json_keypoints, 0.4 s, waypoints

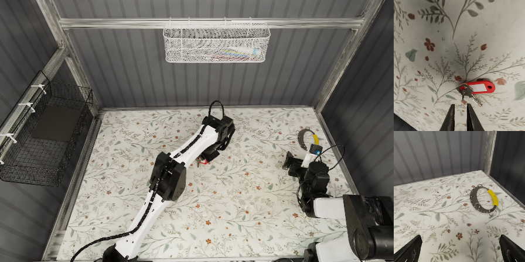R 370 -352 110, 94 -20 -29, -24 -97 -8, 95. L 428 44 43, 19 31 -93, -73 -59 -35, 15. Camera -121 56 884, 63 0 -77, -2 -100 -1
{"right": {"points": [257.3, -327.5, 144.2, 383.2, -296.2, 114.4, 356.1, -407.8, 105.4]}, "left": {"points": [404.7, 7.2, 155.0, 415.1, 33.7, 37.1, 440.9, 54.5, 49.4]}}

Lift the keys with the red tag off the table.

{"right": {"points": [257.3, -327.5, 144.3, 383.2, -296.2, 114.5, 356.1, -407.8, 105.5]}, "left": {"points": [405.5, 11.8, 142.2, 413.6, 38.3, 24.2, 439.6, 58.3, 35.6]}}
